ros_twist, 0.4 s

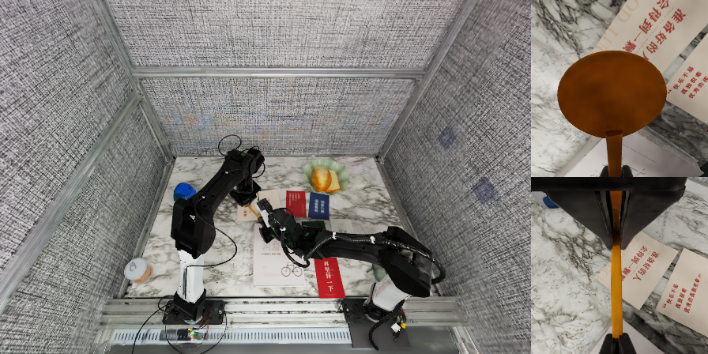R 279 77 145, 65 55 -52, 64 -77 -1, 4. L 346 133 155, 1 0 -100, 64 -77 1, 6. Camera -128 68 889, 64 -1 -77, -1 -100 0

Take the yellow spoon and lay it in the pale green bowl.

right_twist: {linear: {x: -0.001, y: 0.001, z: 0.000}, angular: {x: 0.00, y: 0.00, z: 0.00}}
right_gripper: {position: 0.000}
left_twist: {linear: {x: 0.000, y: 0.001, z: 0.007}, angular: {x: 0.01, y: -0.01, z: 0.01}}
left_gripper: {position: 0.040}
